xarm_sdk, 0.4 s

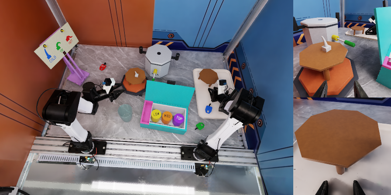R 419 -432 17, 86 28 -42, 30 -95 -3, 33. L 326 149 125, 52 -85 -10, -85 -52 -1, 39. Camera -141 -9 913, 46 1 -89, 6 -100 2
right.set_servo_cartesian([419.0, -432.1, 17.3, -176.0, -64.9, 13.8])
right.set_gripper_position(305)
left.set_servo_cartesian([326.4, 148.8, 125.3, -175.0, -84.2, -63.6])
left.set_gripper_position(359)

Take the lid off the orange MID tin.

right.set_servo_cartesian([375.3, -409.2, 89.1, -176.7, -58.9, 15.9])
right.set_gripper_position(316)
left.set_servo_cartesian([326.4, 148.8, 125.3, -175.2, -84.1, -63.4])
left.set_gripper_position(371)
